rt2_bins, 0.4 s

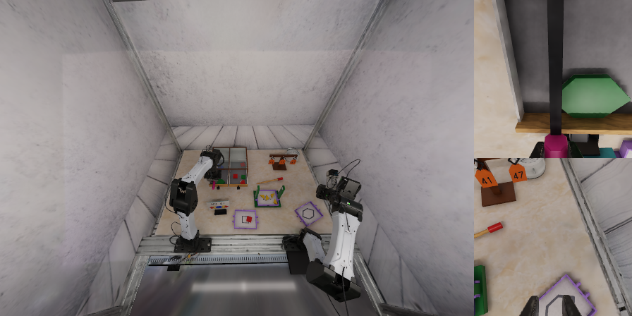R 217 -397 253, 68 -20 -70, -27 -96 1, 21. L 342 206 134, 0 4 -100, -3 -100 -4, 15. Camera -117 59 902, 65 -1 -76, -1 -100 0

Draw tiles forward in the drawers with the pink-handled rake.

0 128 128 128 128 128 128 195 110 131 134 130 136 124 255
